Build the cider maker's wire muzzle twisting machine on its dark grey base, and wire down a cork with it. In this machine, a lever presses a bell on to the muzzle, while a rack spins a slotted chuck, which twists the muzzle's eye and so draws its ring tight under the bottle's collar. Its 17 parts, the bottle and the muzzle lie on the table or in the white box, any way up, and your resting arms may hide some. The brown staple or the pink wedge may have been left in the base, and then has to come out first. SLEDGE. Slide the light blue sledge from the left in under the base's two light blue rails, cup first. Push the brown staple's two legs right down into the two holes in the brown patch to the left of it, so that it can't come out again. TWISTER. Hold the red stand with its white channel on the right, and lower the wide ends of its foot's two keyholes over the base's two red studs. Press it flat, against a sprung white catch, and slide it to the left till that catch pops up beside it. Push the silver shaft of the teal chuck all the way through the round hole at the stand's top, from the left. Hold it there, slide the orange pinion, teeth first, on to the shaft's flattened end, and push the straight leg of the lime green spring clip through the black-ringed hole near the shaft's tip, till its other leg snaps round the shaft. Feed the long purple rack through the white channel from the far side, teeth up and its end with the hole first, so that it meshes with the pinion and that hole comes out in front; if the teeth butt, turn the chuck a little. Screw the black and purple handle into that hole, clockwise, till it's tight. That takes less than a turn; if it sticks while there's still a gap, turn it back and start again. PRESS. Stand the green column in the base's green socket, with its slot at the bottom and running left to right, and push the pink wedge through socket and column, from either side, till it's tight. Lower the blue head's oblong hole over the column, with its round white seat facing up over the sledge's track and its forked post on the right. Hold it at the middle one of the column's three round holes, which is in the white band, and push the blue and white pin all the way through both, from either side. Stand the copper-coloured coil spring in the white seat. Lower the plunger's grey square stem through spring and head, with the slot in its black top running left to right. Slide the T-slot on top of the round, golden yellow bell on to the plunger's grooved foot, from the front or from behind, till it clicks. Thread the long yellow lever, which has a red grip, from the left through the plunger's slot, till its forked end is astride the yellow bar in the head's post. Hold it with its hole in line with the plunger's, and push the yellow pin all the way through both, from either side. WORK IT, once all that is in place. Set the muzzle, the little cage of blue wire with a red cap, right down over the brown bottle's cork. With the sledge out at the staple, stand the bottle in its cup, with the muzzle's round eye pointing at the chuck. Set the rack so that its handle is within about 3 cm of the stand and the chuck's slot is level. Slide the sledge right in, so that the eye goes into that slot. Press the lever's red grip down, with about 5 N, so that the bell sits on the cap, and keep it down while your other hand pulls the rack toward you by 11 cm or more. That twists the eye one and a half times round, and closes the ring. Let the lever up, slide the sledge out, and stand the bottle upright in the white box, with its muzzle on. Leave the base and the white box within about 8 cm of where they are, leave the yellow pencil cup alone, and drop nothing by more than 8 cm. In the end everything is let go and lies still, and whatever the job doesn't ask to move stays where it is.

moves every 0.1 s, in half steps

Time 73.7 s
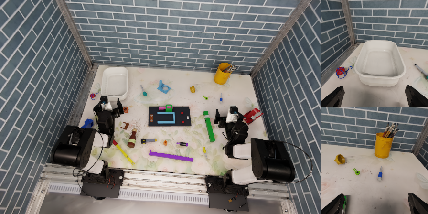C561 R591705357506518598599489496092 L428703370485518597599499515092

R497510492488500501500 L501510494488502501500
R497522486476498502500 L503520486476506502500
R495512484474498502500 L505510484474508502500
R495500486478498502500 L507500485476508502500
R495496488478498502500 L507498489476508502500
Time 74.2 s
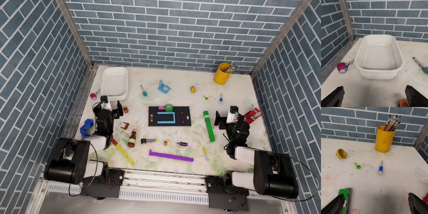C561 R591705354506528596599490497092 L429703367487527595599501513092

R495496488478498500500 L507498489476508502500
R495494486476496500500 L505496488476508504500
R493492485476496500500 L505494486476510504500
R490490483476496500500 L505490486476510504500
R490488483476496500500 L507488483474510504500
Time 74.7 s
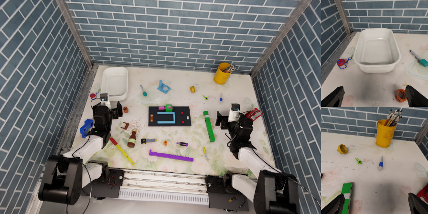C561 R591702352505538592600491498092 L430700365491538592600503508092

R490488481474496500500 L509486483474512502500
R490486481474496500500 L508486479472512502500
R490484479474494500500 L508486477472512502500
R490486475472494500500 L510486475470514505500
R490486473470494501500 L510486473468514505500
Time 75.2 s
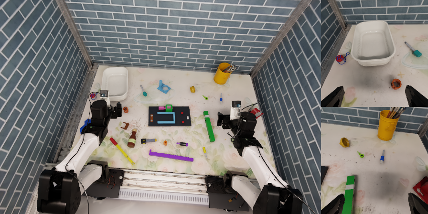C561 R590698349504551586600491501092 L431696361496551586600505501092

R489484471470494501500 L507486469468514505500
R489484467468494501500 L509488467466516503500
R487484465466494501500 L509488463464516503500
R487484461464494501500 L511488461462518503500
R486486459462494501500 L512490459460518503500
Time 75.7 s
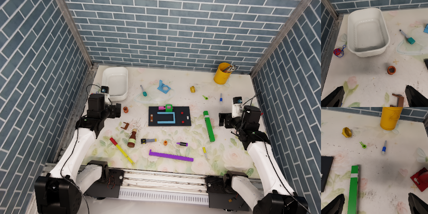C561 R589693345502565576600493503092 L433692357502567575599506492092

R488492455458494500500 L512496455458518504500
R488498453454494500500 L512500451454520504500
R490498451454494500500 L512498451454520504500
R490496451454494500500 L512496453454520504500
R492500459466494501500 L509500461466516503500
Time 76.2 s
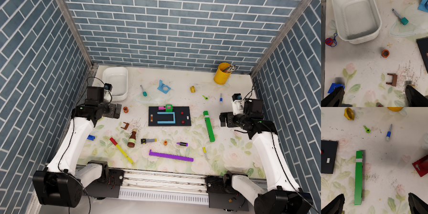C561 R587690339499581558600495507092 L435690351506583556598506481092

R491500463468494501500 L509500463468516503500
R493498462470496501500 L511498465470514501500
R493492470472496498500 L512490473472514500500
R494488472472494498500 L514488475474514500500
R491490471470494499500 L514490473472516500500
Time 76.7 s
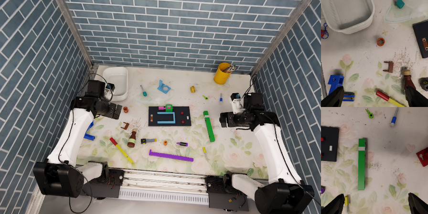C561 R586689335498590544600498510092 L436689347508591541596503474092

R494492474474496500500 L512494475476512500500
R494492474476496500500 L510492477478512500500
R494492474476496500500 L512492477478512500500
R494492478482496500500 L511490483484510499500
R496494482488496499500 L511494487490508499500
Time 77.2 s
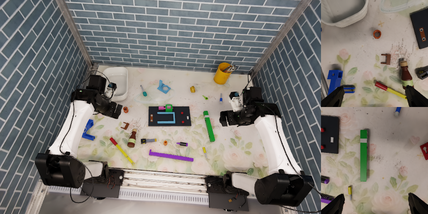C561 R585688333497594533599500511092 L437689345508595530595501469092

R499496484492496499500 L509496485494506499500
R499494488494496499500 L507496489496506498500
R499494492 L507494491496506498500
R499494494 L507494493498506498500
R500496496 L506494495
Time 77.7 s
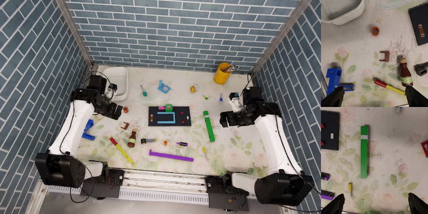C561 R585688332497595530599500512092 L437689344509596528595501467092

R500498496 L506496499
L502496500
hold
hold
hold
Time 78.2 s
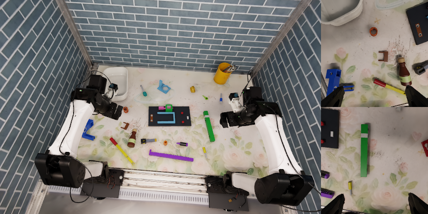C561 R585688331497596529599500513092 L438688344510596528594500466092

hold
L523512516502514500493
L547522532504530500493
L547520532506530499500
L556524539506534499493
L560524543508538499493
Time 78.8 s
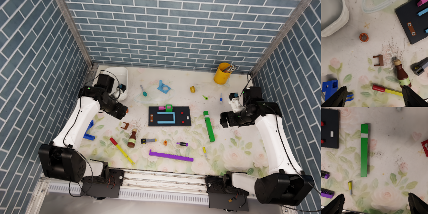C561 R585688331497596529599500513092 L445692347514596524587500451081

L553522538506534499500
L558524539508536499492
L562522543508540499493
L551514536508532499500
L557520537508534497493
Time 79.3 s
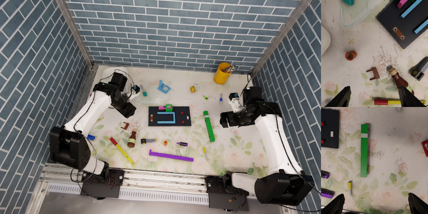C561 R585688331497596529599500513092 L456698352518596520573500432071

L561524537506538497493
L576530544506546497489
L582536545504550500493
L580538543504552500489
L580536541504552498493
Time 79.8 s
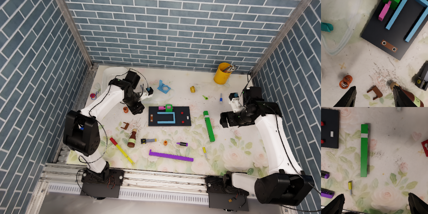C561 R585688331497596529599500513092 L470705359522597513551500414054

L578536539504550498489
L578538537502550498493
L575538536502548498490
L569536532500544498493
L550528518500534500500
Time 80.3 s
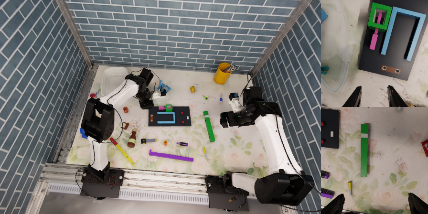C561 R585688331497596529599500513092 L485712368526596507524501403040

L539524511498528500494
L533522505496524500495
L531522507496522500500
L524524502494518501500
L520522498494514501500
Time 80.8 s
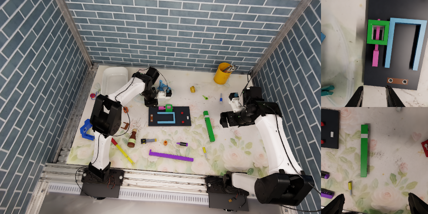C561 R585688331497595530599500513092 L492714372527596505510502401035

L516520497494512501500
L516518499494510501500
L516518499494510501500
L518520498494510501500
L516520497494510501500
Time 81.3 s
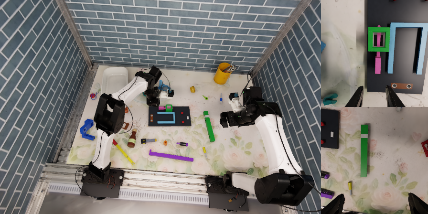C561 R585688331497595530599500513092 L495716373527596504504503400035

L511518493494506501500
L505514492494504501500
L501512490494502501500
L501512490494502501500
L501512492494500501500
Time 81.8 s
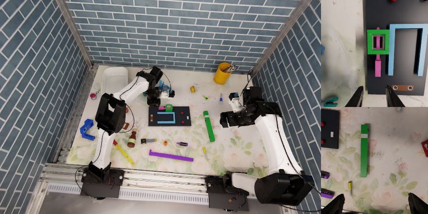C561 R585688331497595530599500513092 L495716373527596503502502400035

L501512492494500501500
L501512492
L501508494
L502504496
hold
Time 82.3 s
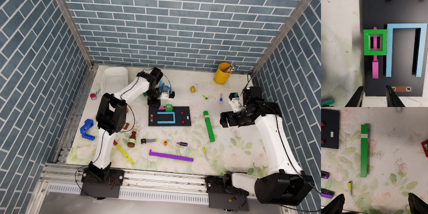C561 R585688331497595530599500513092 L496717372527596501502500400035

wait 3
L506516505502500500500
L513530509504500498500
L515534511
L513538509
L508536505
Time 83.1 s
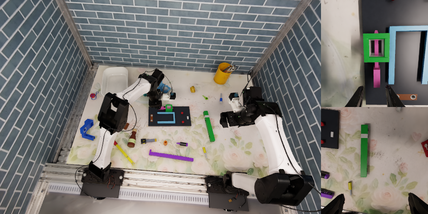C561 R585688331497595530599500513092 L498722373527596501501501400035

L506532503
L504528502
L504526502500498502500
L502526500
L502526498
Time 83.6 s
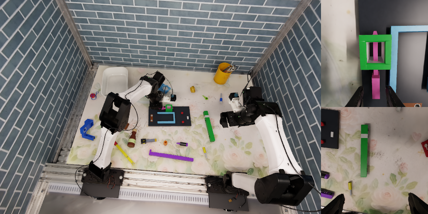C561 R585688331497595530599500513092 L499726373527596500501500400035

L502522500
L500518500
L498514502
L496512500500498502481
L494512501500498502481
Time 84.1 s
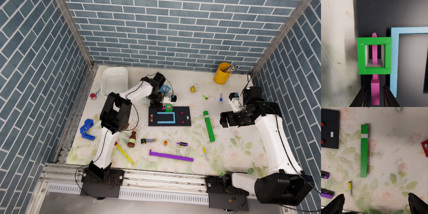C561 R585688331497595530599500513092 L499727373527596500501500400022

L494512501500498502489
L496510500
L496510500
L496506502
L496504502500498502484
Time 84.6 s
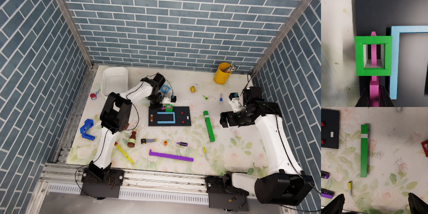C561 R585688331497595530599500513092 L499728372527596500501500400013

L496502502500498502484
L496502502500500502492
L496502502500500502492
L496502502500500502491
L496500502
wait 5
L480500504502502500491
L462498505
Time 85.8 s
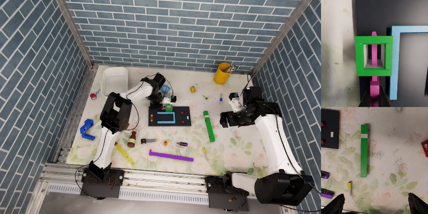C561 R585688331497595530599499513092 L499728372527596500501500400010

L448500501
L432500500
L415500497
L397500497497498506491
L379490496495492512492
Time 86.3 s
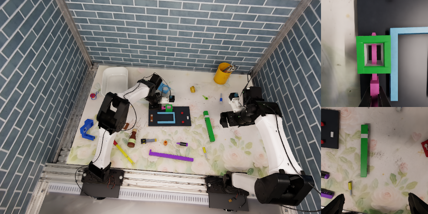C561 R585688331497595530599499513092 L499728373536593501500502400009

L363478496494486519492
L345476493494468525492
L357474494496470524492
L407466498505464514491
L451460490508460503491
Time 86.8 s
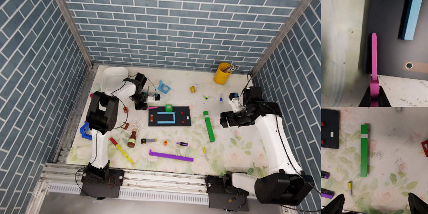C561 R585688331497595530599499513092 L475729372524597501518497402010

L460458479508452497491
L454454484510446495491
L453456488511442493491
L451462490511444493491
L455466488511448493491
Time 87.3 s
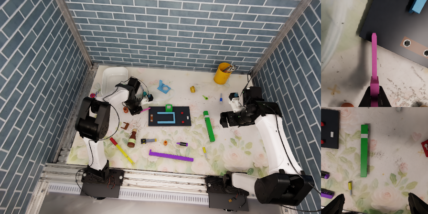C561 R585688331497595530599499513092 L465727364519598507546497411010

L465470491511456491491
L471472492511462491491
L480482500513470491491
L486490503513476493491
L493490507513484493491
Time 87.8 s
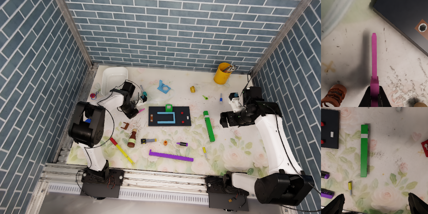C561 R585688331497595530599499513092 L459729360517598511562498422010

L497490510511490493491
L501488514513494491491
L501490512511496493491
L503494508509496493491
L503496508509496493491
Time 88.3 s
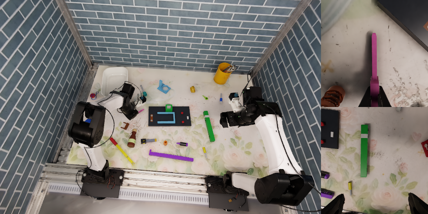C561 R585688331497595530599499513092 L459731361517598513564499423010

L503498506507498493491
L503496506507498493491
L503492506507498493491
L503492506505498494491
L502492504505498494491
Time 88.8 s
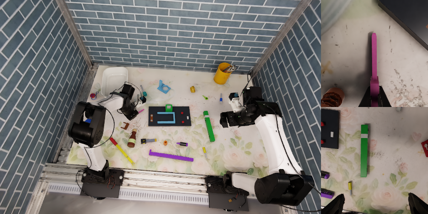C561 R585688331497595530599499513092 L459732361517598514564499424010

L502490504505498494491
L502490504505498494491
L502488504504498496491
L505486506506498495491
L506486503504500496491
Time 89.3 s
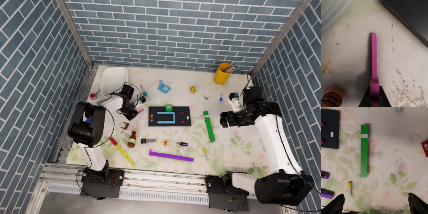C561 R585688331497595530599499513092 L458732361518597515565499424010

L506488503
L504490502
L502496502
hold
hold
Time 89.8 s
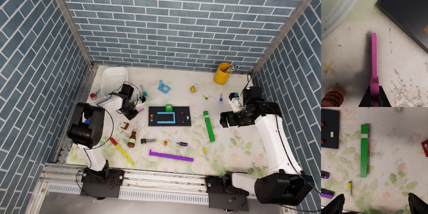C561 R585688331497595530599499513092 L459731361519597516565499424010

hold
L505498506506502495491
L509496509511502489491
L507500507513502487491
L504504504511502487491
L504508504509502489491
L504510504509504491491
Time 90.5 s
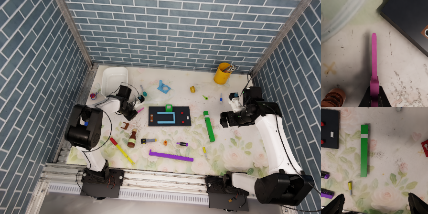C561 R585688331497595530599499513092 L459731362526594520566498425010

L504512502507504493491
L504512500506504495491
L502508502504504498491
L502506502
L502506502
